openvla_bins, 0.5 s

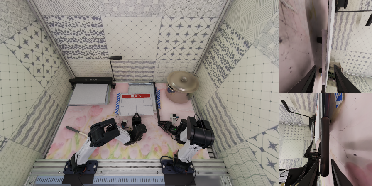R 156 235 905, -79 -26 55, 30 61 73, 32. L -22 183 940, -4 -64 77, -2 -77 -64, 45. Camera 888, 1 -64 -77

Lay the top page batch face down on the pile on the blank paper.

128 128 128 128 128 128 87 129 123 123 129 128 127 2
